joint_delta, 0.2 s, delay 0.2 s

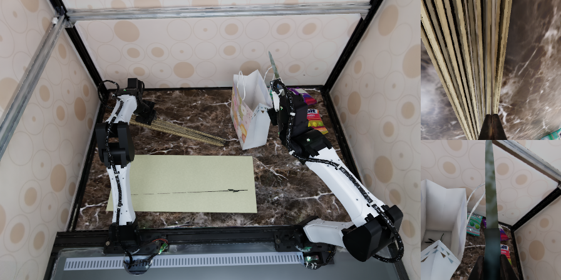R joints 26 71 69 -19 33 -17, 383 -219 354, 95 -14 -29, 1 -89 46, 17. L joints 2 140 120 -54 16 -69, 542 280 48, 29 -26 -92, 88 -31 37, 1. Camera -172 27 985, 53 -1 -85, -1 -100 0

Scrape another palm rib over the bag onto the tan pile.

R500500500500500500483 L503516490497484503499
